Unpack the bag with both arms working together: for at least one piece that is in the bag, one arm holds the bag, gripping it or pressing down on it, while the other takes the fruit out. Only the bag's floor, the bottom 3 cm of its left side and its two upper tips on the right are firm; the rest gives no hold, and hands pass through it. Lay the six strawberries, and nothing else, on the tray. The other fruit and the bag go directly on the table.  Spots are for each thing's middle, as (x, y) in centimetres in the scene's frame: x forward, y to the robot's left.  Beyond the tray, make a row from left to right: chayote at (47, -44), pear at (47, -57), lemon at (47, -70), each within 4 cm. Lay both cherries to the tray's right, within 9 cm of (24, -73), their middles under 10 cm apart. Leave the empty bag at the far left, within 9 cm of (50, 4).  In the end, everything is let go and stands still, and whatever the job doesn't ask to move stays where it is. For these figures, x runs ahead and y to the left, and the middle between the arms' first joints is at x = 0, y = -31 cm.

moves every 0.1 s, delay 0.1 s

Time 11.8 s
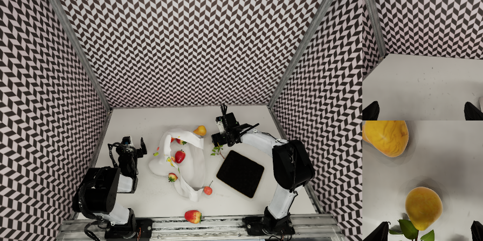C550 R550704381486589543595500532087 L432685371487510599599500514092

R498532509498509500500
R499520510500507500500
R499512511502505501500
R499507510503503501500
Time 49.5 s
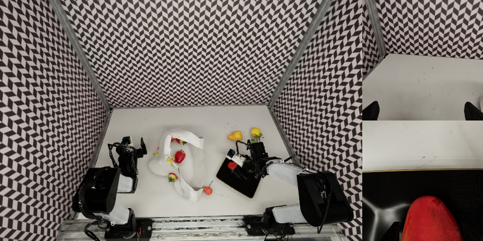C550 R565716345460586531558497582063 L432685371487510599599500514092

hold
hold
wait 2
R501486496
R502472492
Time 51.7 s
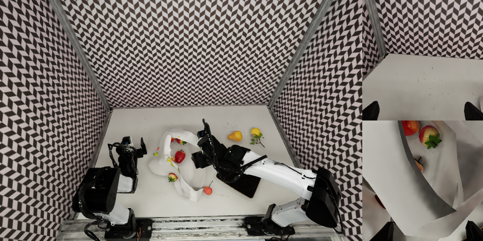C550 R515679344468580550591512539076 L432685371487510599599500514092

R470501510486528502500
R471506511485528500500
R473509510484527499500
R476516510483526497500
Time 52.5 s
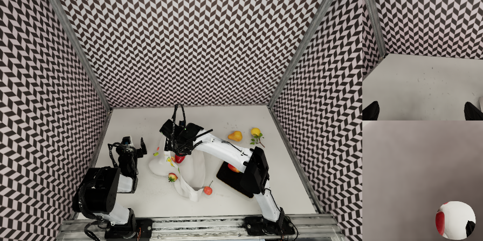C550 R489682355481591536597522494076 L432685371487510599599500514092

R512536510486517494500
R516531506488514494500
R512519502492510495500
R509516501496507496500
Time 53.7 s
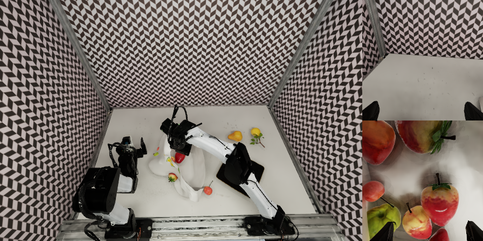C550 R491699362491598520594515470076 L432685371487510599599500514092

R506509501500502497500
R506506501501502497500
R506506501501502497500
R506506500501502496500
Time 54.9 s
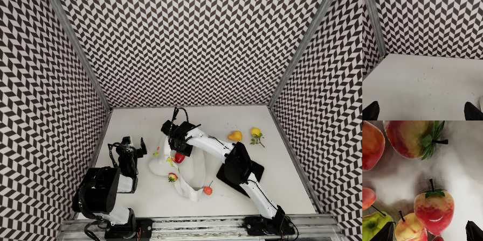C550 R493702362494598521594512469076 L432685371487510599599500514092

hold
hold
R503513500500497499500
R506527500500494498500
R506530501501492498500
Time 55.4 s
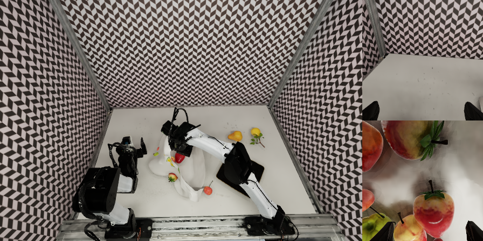C550 R493706362496598520594510469076 L432685371487510599599500514092

R500518505503490501500
R494506511505492504500
R493503512505494504500
R494501509504496503500
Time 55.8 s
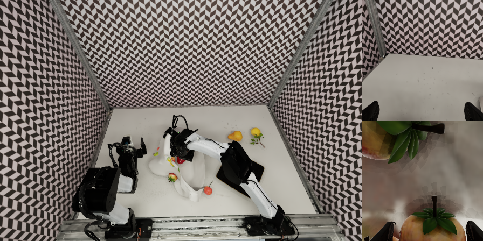C550 R495716361498598518597507475076 L432685371487510599599500514092

R496500507503496502500
R498499505502497502500
R499500503
R500499503
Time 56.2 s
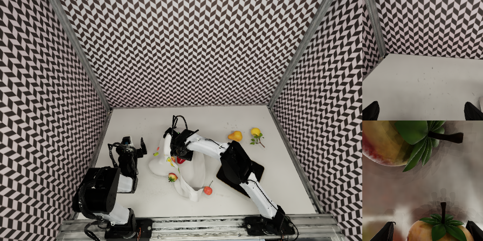C550 R494717362496598520597509477076 L432685371487510599599500514092

R500497503
R500496503
R500496502
R500496502501498501460
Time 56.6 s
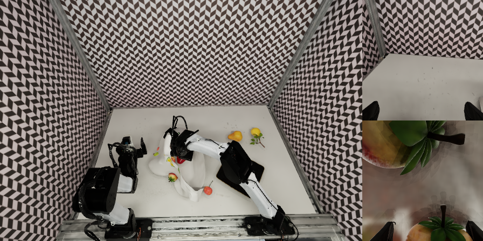C550 R494717363495598521597509477076 L432685371487510599599500514092

R499495501500499501460
R499495500500499501460
R499495500500500501460
R499495500500500501460
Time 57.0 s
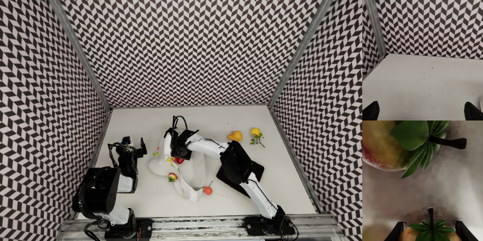C550 R495718363495598521597509478054 L432685371487510599599500514092

R499495500500500501460
R499491500
R499487499
R498475496501499501490
R496465494
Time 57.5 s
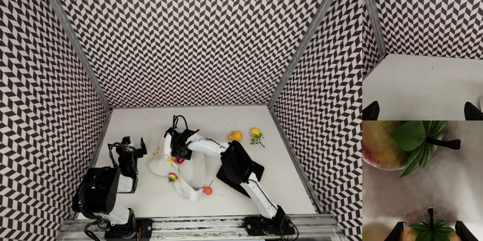C550 R495716363496598521597509478054 L432685371487510599599500514092

R494457492504496501490
R494456490505494500490
R496470489504495499490
R496484492503496498490
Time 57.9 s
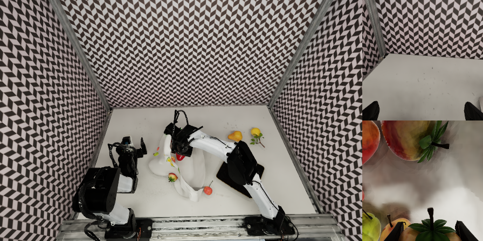C550 R495705362493597523597512481054 L432685371487510599599500514092

R498496495501498498490
hold
hold
hold
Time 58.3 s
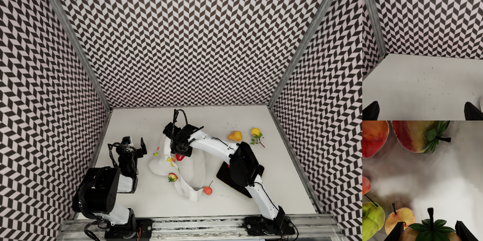C550 R494702360493597524598511483054 L432685371487510599599500514092

R498500500
R498501500
R498502499
R499503500
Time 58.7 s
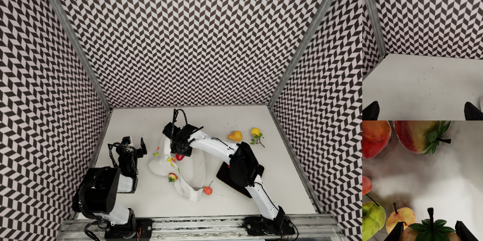C550 R494701360493597525598511483054 L432685371487510599599500514092

R499503500
R500504500
R500505500
R501505500
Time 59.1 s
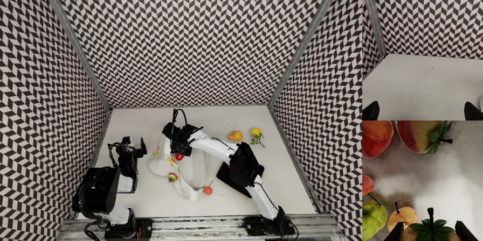C550 R494701360493596525598512484054 L432685371487510599599500514092

R500492493502497499490
R500479487505493498490
R504462476509488497490
R510445467512484498490
R523435464513480498490
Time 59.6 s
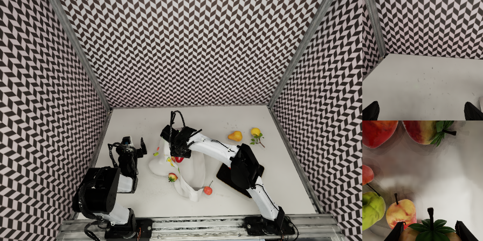C550 R494698355494596528599508492054 L432685371487510599599500514092

R532435466514479499490
R540454474511480498490
R541472481508482497490
R538485485506483496490
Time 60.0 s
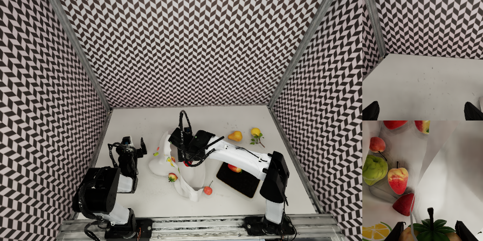C550 R504680344488592537599507514054 L432685371487510599599500514092

R538495488503482497490
R540498489501482498490
R540499491500482500490
R537502491498481502490
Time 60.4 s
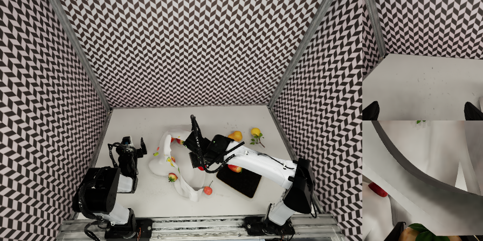C550 R518679339488592536595500531054 L432685371487510599599500514092

R534508489496480502490
R532515490493480503490
R531519490492479503490
R528523490491479504490
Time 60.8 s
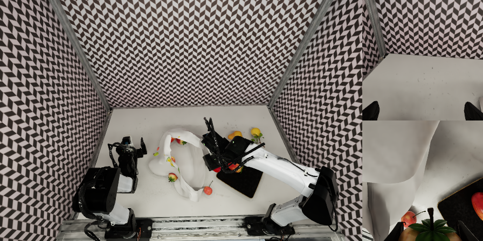C550 R532682337485595529589500545054 L432685371487510599599500514092

R525525489490479505490
R522527490490479507490
R519530490489480508490
R518531490490480508490
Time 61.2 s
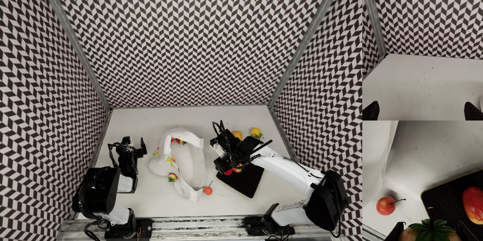C550 R544691335483597516582505557054 L432685371487510599599500514092

R513533491490481509490
R509535492491482509490
R505534493491485508490
R503530493493487508490
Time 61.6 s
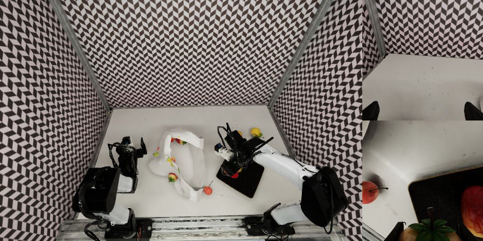C550 R552701334480598503573513567054 L432685371487510599599500514092

R498518495496491507490
R496515495497494507490
R495514495498496506490
R497517494497498506490
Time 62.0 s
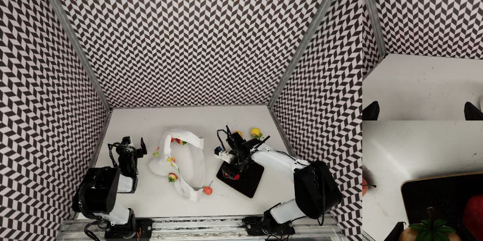C550 R553707334478597498566517573054 L432685371487510599599500514092

R498516494496499505490
R498514495497500505490
R497513495497500505490
R497513493497500505490
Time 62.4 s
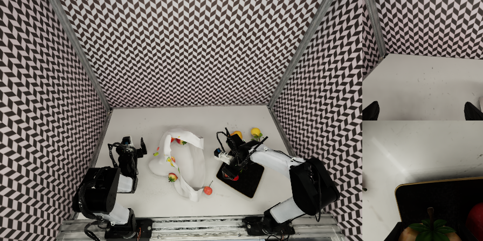C550 R554711334477597497565517574054 L432685371487510599599500514092

R498512493496500505490
R497510493496500505490
R497508494497500505490
R497506493497500505514
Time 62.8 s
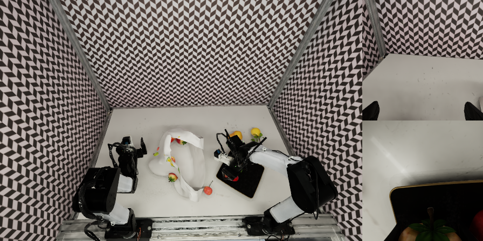C550 R554713334477597497565518574054 L432685371487510599599500514092

R497505492496500505510
R497504492496501505509
R497504492496501504500
R497504492496501504500
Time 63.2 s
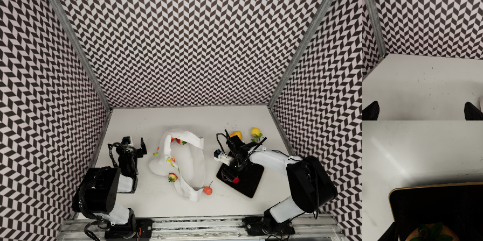C550 R554714334476597497564518575064 L432685371487510599599500514092

R498503493497501504500
R498502495497501503500
R499501497
hold
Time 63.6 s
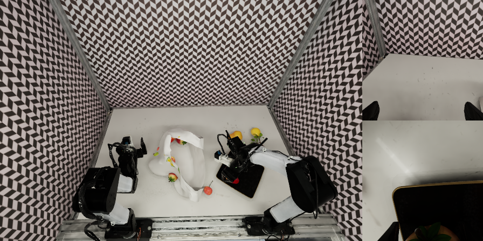C550 R553715332473596494564522573064 L432685371487510599599500514092

hold
hold
hold
R500486500
R499471499501500499500
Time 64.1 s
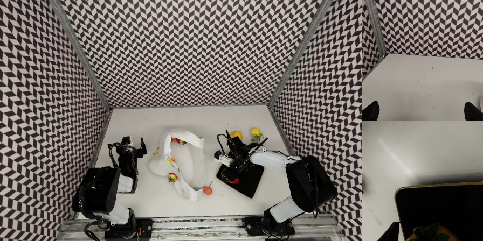C550 R553715332472596494564523573064 L432685371487510599599500514092

R485454499506502501511
R471440499513504503511
R462446498515505503515
R462458499514507501509
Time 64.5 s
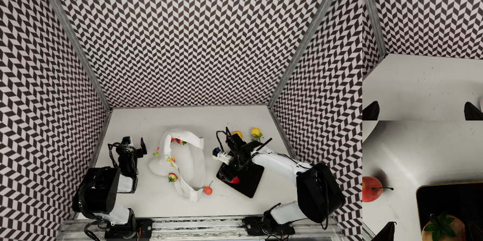C550 R547703331470595499563520575076 L432685371487510599599500514092

R466470504512510500500
R465476510513512500500
R461476517515512501500
R457477521516512502500
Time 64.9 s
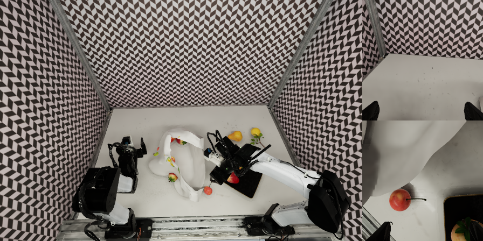C550 R535696328470595508565514575083 L432685371487510599599500514092

R455482525515512502500
R454487527513513501500
R454488529513513501500
R454490531512512500500
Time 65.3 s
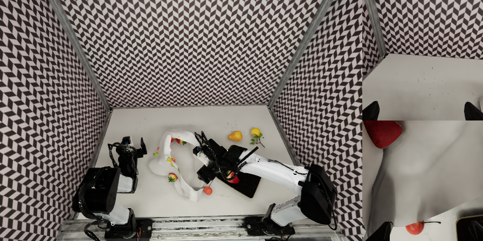C550 R524694330471594517568508572083 L432685371487510599599500514092

R455491531511511500500
R456493531510510499500
R458497531509509499500
R460500531508509498500
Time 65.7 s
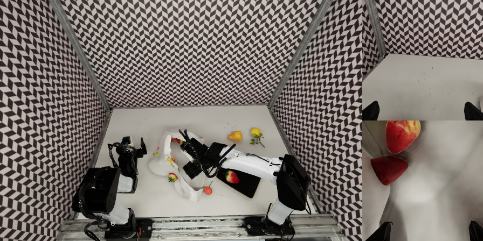C550 R509695336475594524574503568083 L432685371487510599599500514092

R464501529506508497500
R475499521506507497500
R481499517505505498500
R485499514505504498500
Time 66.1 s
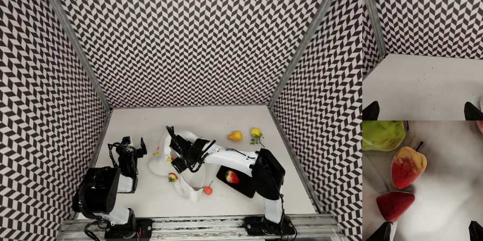C550 R497699344479594527577499563083 L432685371487510599599500514092

R482499517505504498500
R483500516505504498500
R488498511505503498500
R491497508504502499500
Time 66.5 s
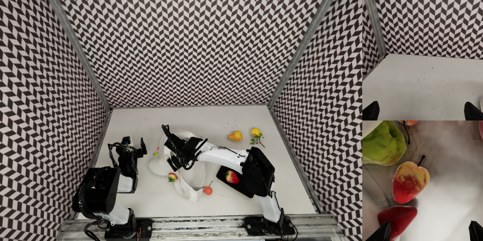C550 R492701347480594528578498562083 L432685371487510599599500514092

R491496508505502499500
R489497509505502500500
R489498509505502500500
R489499509505502500500
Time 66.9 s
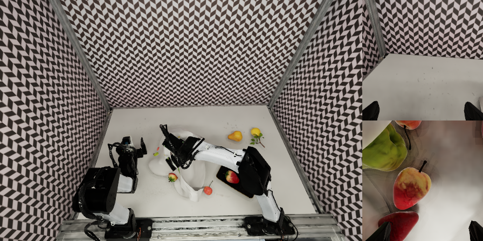C550 R490702349481594528579497562083 L432685371487510599599500514092

R488497510505502500500
R489495509505502500500
R492494507505502500500
R495494505505502500500
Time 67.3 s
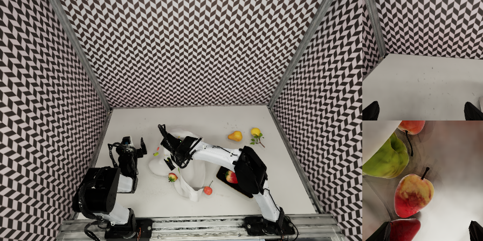C550 R488704350481594528579497562083 L432685371487510599599500514092

R496494504505502500500
R496494504505502500500
R496494504505502500500
R496494504504501500500
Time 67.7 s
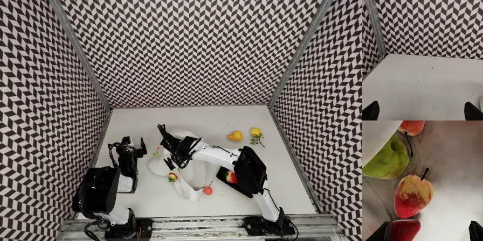C550 R488704350482594529579496561083 L432685371487510599599500514092

R496494505503501501500
R497496505
R499499503
hold
